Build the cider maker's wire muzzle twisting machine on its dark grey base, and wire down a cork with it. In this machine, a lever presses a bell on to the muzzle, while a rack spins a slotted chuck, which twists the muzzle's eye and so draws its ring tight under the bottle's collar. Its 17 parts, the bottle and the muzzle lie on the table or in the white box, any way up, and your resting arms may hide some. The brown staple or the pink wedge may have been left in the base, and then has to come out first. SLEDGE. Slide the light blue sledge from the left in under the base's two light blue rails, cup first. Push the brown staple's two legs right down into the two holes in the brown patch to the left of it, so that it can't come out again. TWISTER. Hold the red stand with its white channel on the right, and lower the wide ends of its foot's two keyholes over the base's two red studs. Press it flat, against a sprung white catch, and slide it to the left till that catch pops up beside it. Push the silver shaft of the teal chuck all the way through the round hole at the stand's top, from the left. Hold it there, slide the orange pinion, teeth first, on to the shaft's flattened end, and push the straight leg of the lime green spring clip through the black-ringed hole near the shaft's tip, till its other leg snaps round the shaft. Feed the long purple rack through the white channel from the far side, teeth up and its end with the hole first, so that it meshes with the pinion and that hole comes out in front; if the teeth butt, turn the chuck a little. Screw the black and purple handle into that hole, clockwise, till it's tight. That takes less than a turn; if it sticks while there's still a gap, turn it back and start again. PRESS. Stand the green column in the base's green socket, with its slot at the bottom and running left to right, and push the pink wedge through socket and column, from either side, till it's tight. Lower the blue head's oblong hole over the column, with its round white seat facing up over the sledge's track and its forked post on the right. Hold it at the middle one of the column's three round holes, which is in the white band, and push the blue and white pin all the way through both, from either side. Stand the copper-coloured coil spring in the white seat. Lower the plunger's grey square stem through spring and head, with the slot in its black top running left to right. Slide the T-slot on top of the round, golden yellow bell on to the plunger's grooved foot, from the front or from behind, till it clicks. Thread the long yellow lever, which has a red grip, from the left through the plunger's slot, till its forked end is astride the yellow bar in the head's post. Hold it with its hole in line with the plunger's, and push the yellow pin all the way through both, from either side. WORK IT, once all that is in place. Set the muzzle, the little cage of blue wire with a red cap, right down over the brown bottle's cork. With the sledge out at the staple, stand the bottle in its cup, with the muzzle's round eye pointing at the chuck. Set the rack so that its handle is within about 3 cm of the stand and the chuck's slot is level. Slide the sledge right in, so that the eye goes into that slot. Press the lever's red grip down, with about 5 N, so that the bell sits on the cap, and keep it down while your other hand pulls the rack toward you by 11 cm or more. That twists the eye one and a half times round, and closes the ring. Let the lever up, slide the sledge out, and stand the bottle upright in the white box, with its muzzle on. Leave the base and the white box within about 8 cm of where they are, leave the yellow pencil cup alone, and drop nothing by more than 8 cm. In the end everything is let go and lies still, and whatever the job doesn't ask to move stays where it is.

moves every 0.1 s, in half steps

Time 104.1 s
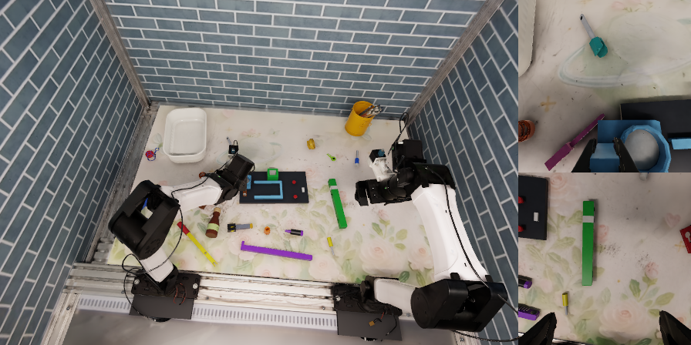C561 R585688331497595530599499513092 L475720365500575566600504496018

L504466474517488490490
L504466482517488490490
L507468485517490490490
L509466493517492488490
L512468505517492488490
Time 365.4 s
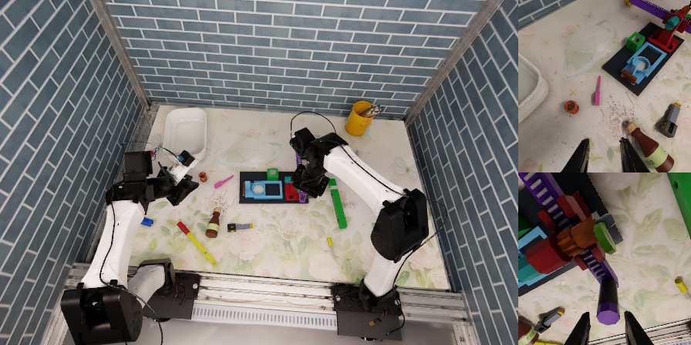C561 R537702339496600499587503450032 L448690344554568550568500427030

R541426506501470490500
R558434515501458488500
R580454525499448486500
R593468532501444486500
R576486523499450486500
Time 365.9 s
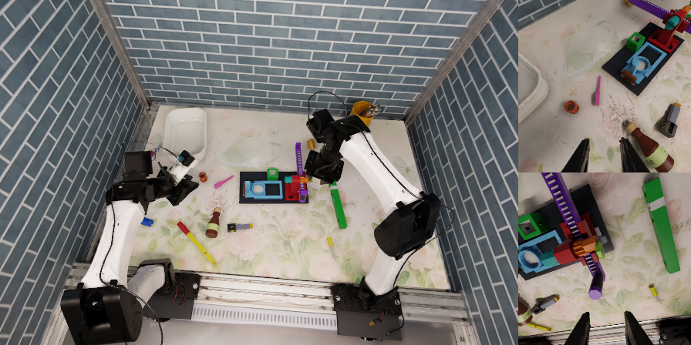C561 R546690344495600503594506466032 L448690344554568550568500427030

R575502530499452486500
R574508538501452486500
R566508538503458488500
R568528542503464488500
R564544545505464488500
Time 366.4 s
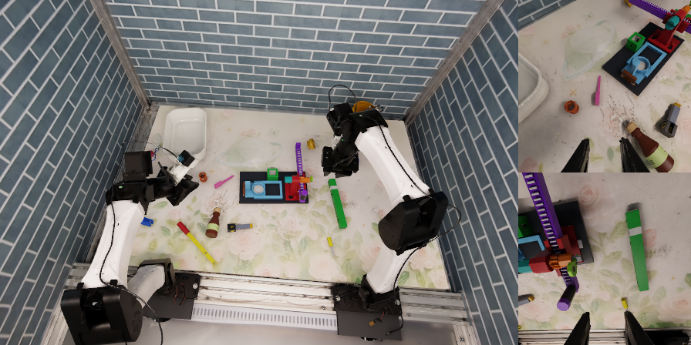C561 R558690350496600503599504484032 L448690344554568550568500427030

R554550541505468490500
R551572534501472488507
R545584528501472488507
R542592526499474488500
R540590525499476490500
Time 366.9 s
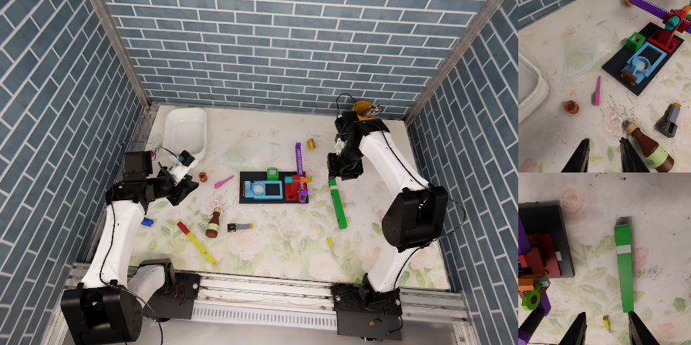C561 R566702353497600502600503495038 L448690344554568550568500427030

R536580525501478490500
R530570519501480490500
R526556518501482490500
R523550516499484490506
R525544512497486490506
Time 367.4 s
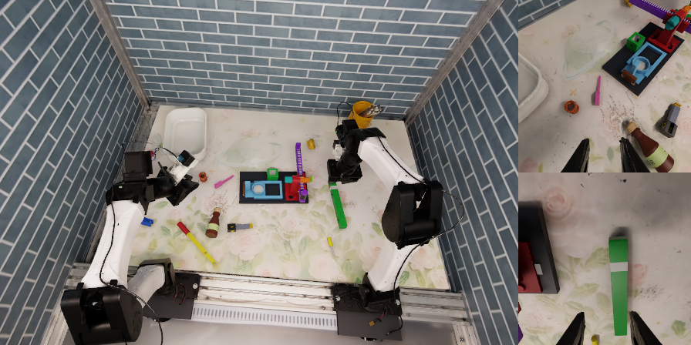C561 R568712355497600503600502501042 L448690344554568550568500427030

R525542506497488490500
R524540502495490490500
R522538502495490490500
R522536504495490490500
R522536502495490490500
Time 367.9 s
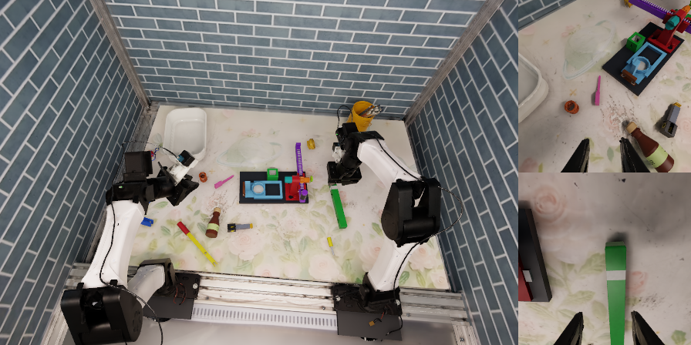C561 R569716356498600503600502503043 L448690344554568550568500427030

R522534500495490490500
R520528498495490490500
R518522500495492490500
R518520500495492490500
R518520498495492490500
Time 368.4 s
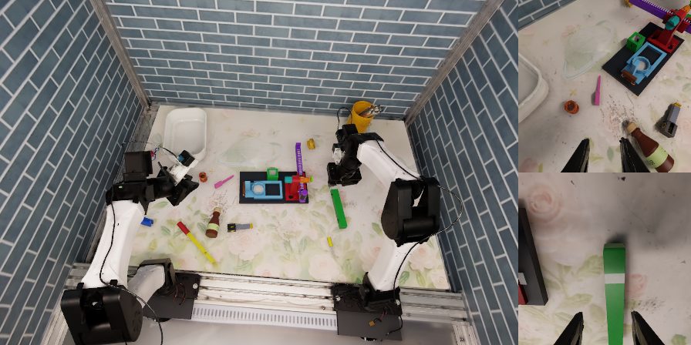C561 R570717356498600503600502504043 L448690344554568550568500427030

R518520498495492490500
R516516499495494492500
R510510499495496494500
R506504499
hold
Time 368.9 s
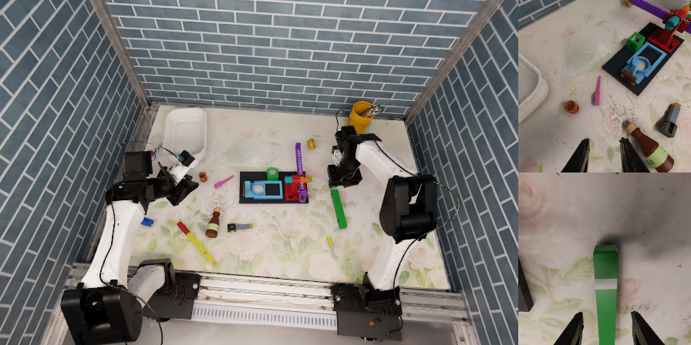C561 R572720356502600500600498507043 L448690344554568550568500427030

R498496502
R498494502
R498494502
R498494502
R498494502
R498494502
R498496502
hold
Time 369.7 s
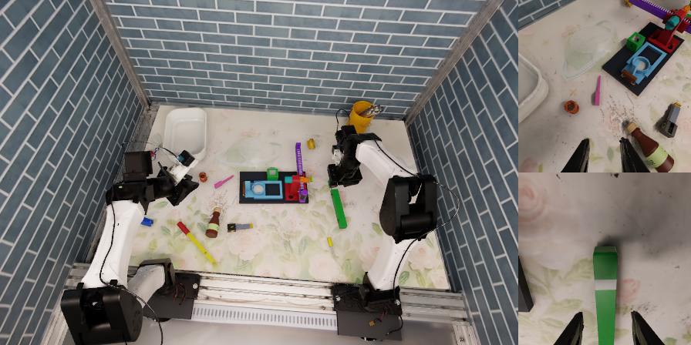C561 R572720356502600501600498507043 L448690344554568550568500427030

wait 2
R498516504502500504500
R497530508506500503500
R497536510506500503500
R498544502
R498542502
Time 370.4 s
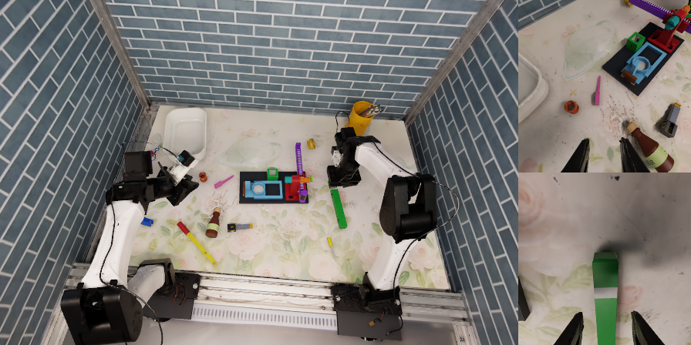C561 R572723357502600503600498507043 L448690344554568550568500427030

R500544498
R500538498
R499536494496500502500
R499534492
R501534488494500503500
